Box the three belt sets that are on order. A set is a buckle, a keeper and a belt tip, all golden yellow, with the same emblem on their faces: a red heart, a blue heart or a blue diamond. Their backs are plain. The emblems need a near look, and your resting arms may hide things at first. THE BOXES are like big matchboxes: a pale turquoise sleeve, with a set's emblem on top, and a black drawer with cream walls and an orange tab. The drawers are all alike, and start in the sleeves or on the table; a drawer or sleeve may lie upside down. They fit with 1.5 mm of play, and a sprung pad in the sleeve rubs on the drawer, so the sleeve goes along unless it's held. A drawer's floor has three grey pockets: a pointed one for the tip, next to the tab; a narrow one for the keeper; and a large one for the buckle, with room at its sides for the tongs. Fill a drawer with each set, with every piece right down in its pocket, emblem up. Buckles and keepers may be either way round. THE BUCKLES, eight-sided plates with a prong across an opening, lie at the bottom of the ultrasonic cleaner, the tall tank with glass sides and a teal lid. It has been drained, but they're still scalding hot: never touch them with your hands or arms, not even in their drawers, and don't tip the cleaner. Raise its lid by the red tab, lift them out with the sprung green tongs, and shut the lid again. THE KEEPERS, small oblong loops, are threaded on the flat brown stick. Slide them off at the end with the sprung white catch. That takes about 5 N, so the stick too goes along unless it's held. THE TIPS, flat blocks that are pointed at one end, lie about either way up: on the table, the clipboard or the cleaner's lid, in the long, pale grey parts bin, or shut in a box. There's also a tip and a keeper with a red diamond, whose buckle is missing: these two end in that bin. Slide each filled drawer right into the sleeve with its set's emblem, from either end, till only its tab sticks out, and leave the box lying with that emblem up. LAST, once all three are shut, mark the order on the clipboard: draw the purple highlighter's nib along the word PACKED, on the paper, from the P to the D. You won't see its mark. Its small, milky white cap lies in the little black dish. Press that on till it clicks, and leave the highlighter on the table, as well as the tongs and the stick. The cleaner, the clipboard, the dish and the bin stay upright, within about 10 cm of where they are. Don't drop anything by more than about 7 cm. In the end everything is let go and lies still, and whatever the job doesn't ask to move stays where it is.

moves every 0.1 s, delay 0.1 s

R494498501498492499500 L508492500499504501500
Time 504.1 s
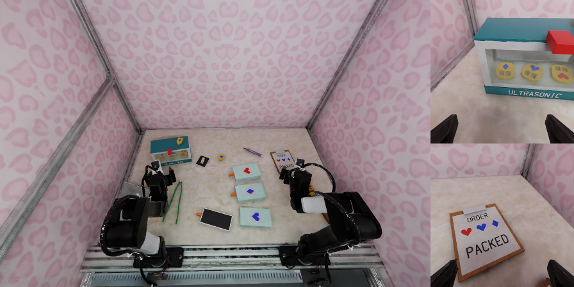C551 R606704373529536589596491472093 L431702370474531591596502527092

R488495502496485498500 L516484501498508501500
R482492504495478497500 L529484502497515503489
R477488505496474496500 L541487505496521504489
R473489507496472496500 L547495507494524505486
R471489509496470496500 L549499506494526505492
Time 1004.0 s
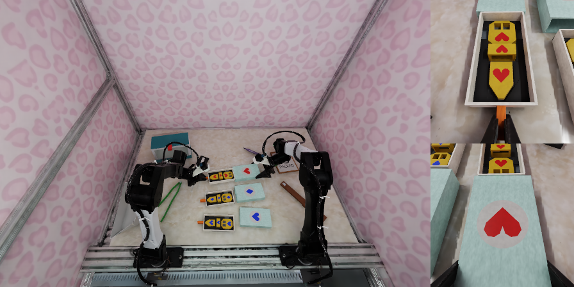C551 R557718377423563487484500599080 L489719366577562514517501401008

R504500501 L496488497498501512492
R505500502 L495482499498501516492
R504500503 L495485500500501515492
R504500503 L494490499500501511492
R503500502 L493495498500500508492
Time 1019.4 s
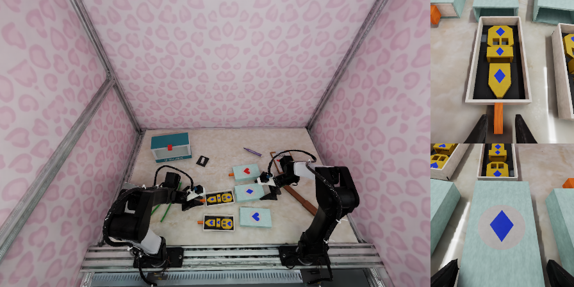C551 R558716348423563491486498599091 L487720335580560511513500401029

R501509500 L502505503
R501509499497501500500 L502505503
R501509499497501500500 L502505502
R502509498496501500500 L502505502
R501507498497501500500 L501504502
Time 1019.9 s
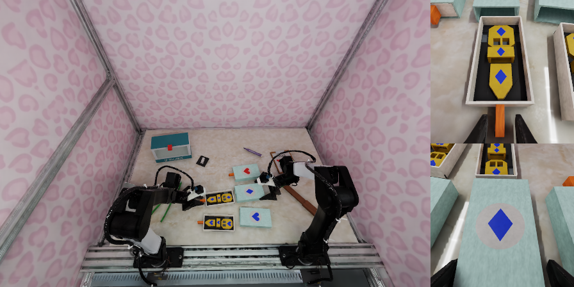C551 R558717348423563491487498599091 L487720336580559511513500401029

R501504499 L500503502
L499502502
L499501502
L499501501
hold
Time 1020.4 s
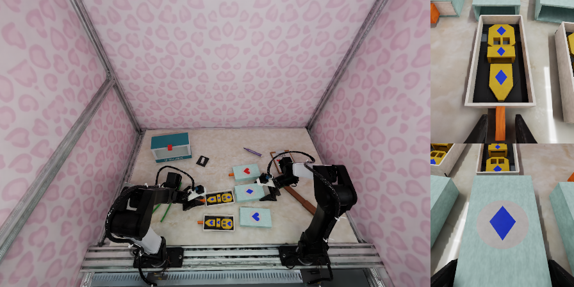C551 R558718347423563490487500599091 L488721336579560511513500401029

hold
hold
hold
hold
hold
R500500500500500500460 L500499500500501500470
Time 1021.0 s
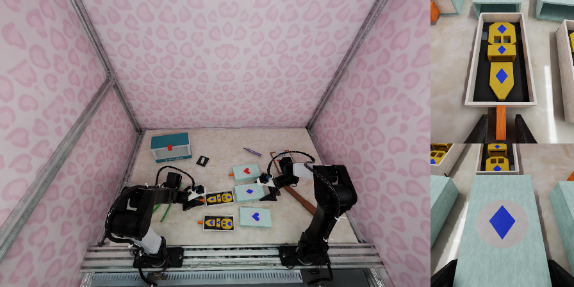C551 R558718347423563490487500599091 L487721336579561511514500401029

R500500500500500500460 L500499500500501500470
R500500500500500500460 L500499500500501500489
R500500500500500500460 L500499500500500500492
R500500500500500500460 L500500500500500500492
L500499500500500500492
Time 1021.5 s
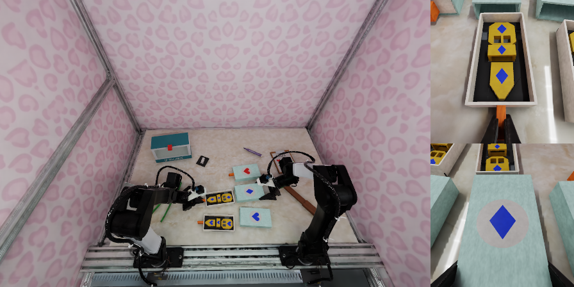C551 R558718347423563490487500599080 L487721336579561511514500401008

L501495501500500501492
L501491502500501502492
L502488503500501505492
L503486505500501507492
L503486505501500507492
L501490504500499505492
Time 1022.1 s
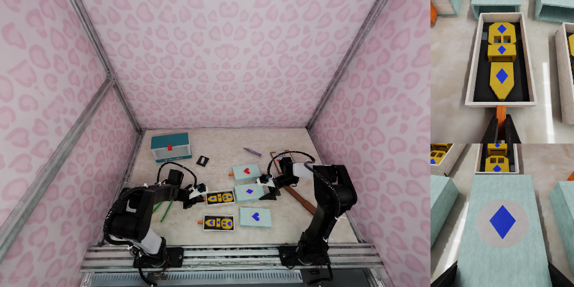C551 R558718347423563490487500599080 L488719337576564508512499401008

L500491503500499505492
L501490504500499505492
L502488506500499506492
L501488506500499506492
L500491504500498504492
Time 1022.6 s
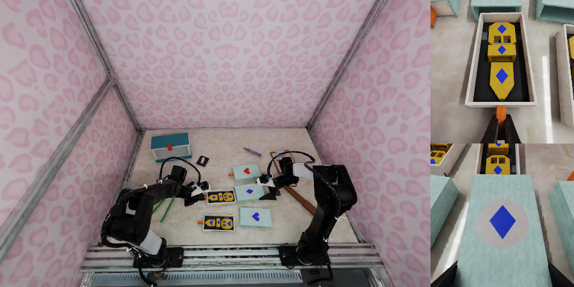C551 R558718347423563490487500599080 L489716338571570506510499401008

L499493503501498502492
L499495502
L499495502
L499495502
L499495502
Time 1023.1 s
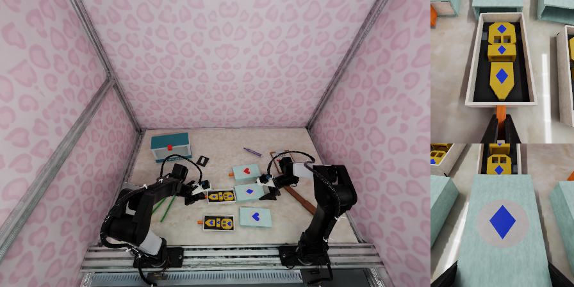C551 R558718347423563490487500599080 L489715338570571506511498401008

L500496502
L501497502
L501498501
L501498501
L501499501
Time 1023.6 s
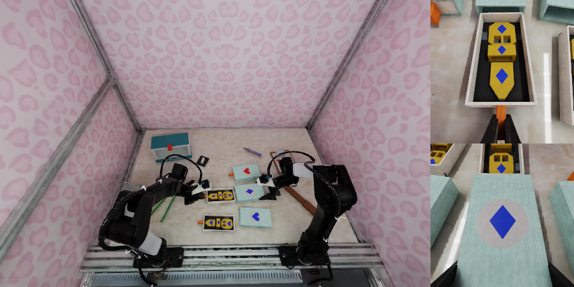C551 R558718347423563490487500599080 L489715339569572508512499401008

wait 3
L503500501
L505501502
L507502502
L507503502
L505503502
L502504502
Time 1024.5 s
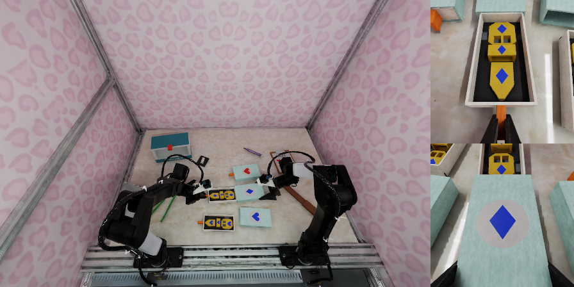C551 R558718347423563490487500599080 L491714339569572508511501401008

L502500502
L502495502
L502495502
L502496502
L502496502
L502496502
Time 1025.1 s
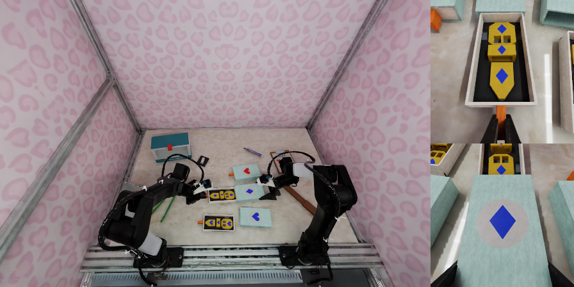C551 R558718347423563490487500599080 L491714339569572508512500401008

L502496502
L502496502
L502496502
L501497502
L501497502
L501497502
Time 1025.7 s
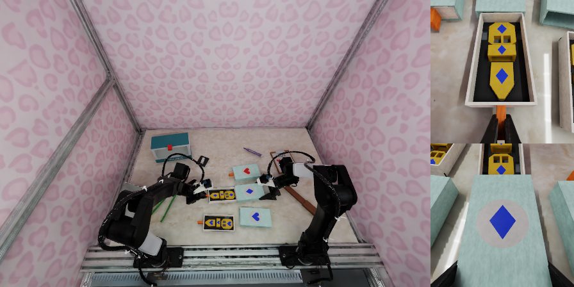C551 R558718347423562490487500599080 L491714339568572508512499401008

L501498502
L502498502
L501498502
L501498502
L501498502
L501498501
L501498501
L501499501
L501499501
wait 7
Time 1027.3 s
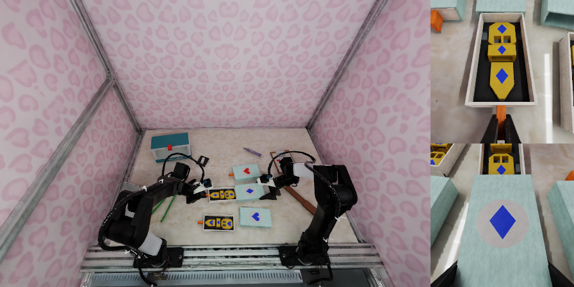C551 R558718348422562490488500599080 L491713339569572508512500401008

hold
L502498501
L504498501
L505497503
L506496504501501499492
L506501505501501496492
L505505505501501494492
L505508505501500492492
L504507501500501493492
L504507499500501493492
L503508499500501493492
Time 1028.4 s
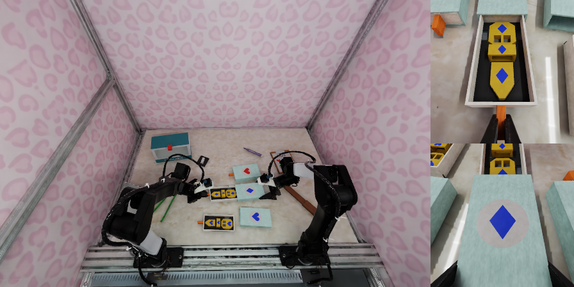C551 R558718348422562491489500599080 L492715341571569509511501401008

L503510499501500492492
L503511499501500491492
L502508499500500493492
L501506499500500495492
L500503499500500497492
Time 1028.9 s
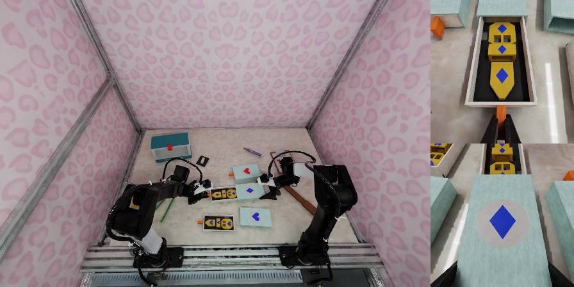C551 R558718348422562491489500599080 L494717341576564509511501401008

L500503498
L500503498
L499503499
L500502499
hold
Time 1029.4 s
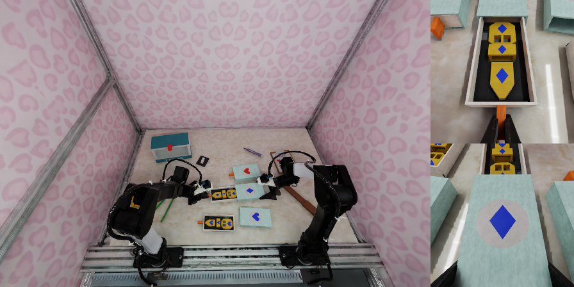C551 R558718348422562491488500599080 L494718341577563510512501401008

hold
hold
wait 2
L513500500499501499492
L526500500
L536499503
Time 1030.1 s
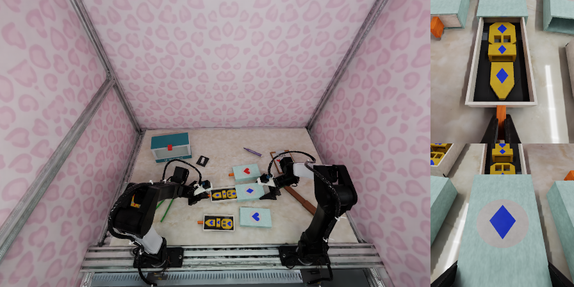C551 R558718348422562490488501599080 L495719341578562509511500401008

L541497506501500499492
R500499503 L540497509
R500500505 L540497510
R500500506 L540497511
R500500506 L539497511502498501492
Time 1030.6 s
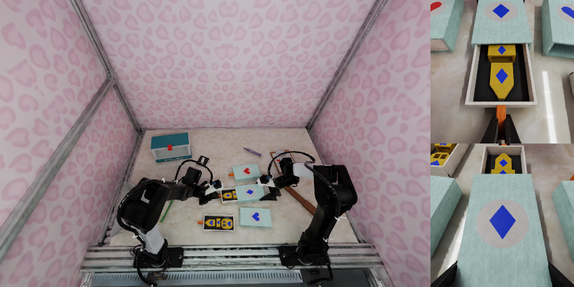C551 R558718346423562488487502599080 L508719341580560507510498400008

R500500506 L531497510503499501492
R500500505 L528497510504499501492
R500500505 L525497509505499502492
R500500505 L527497509505499502492
R500500505 L525497509505499502492
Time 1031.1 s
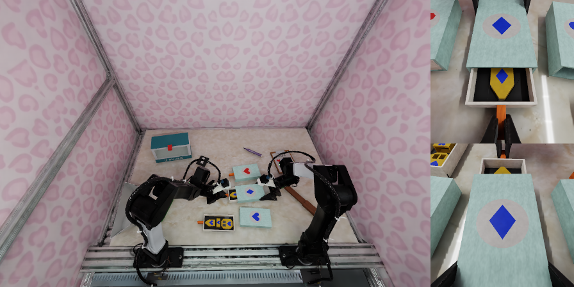C551 R558718346423563489488503599080 L517720342580559506510496401008

R500500505 L521497509505499502492
R499500505 L519497508505499502492
R499500505 L520497508505499502492
R500500505 L517497508505499502492
R500500505 L517497508505499502492
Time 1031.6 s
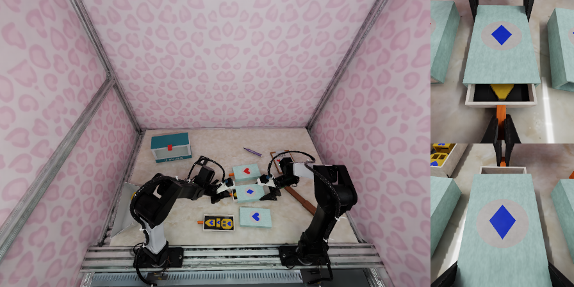C551 R558718346423563489488503599080 L521720343580559506510496401008

R500500505503500501490 L518497508505499502492
R499500505503500501490 L517497508505499502492
R499500504503500501490 L515497507505499502492
R499500504503500501490 L513497507505499502492
R499500504503500501490 L512497507505499503492
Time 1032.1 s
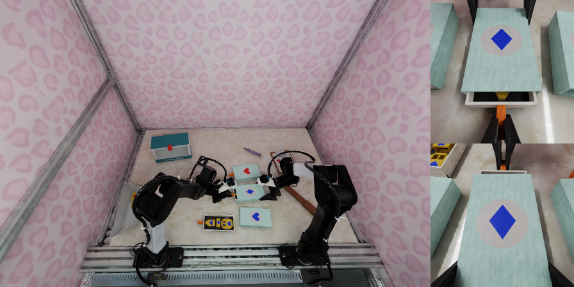C551 R558718347423563489488503599080 L523720343581559505510495401008

R499500504503500501490 L511497507506499503492
R499500504503500501490 L511497507506499503492
R499500504503499501490 L508497506505498502492
R499500504503499501490 L503498505504498502492
R499500504503500501490 L500498505503498501492
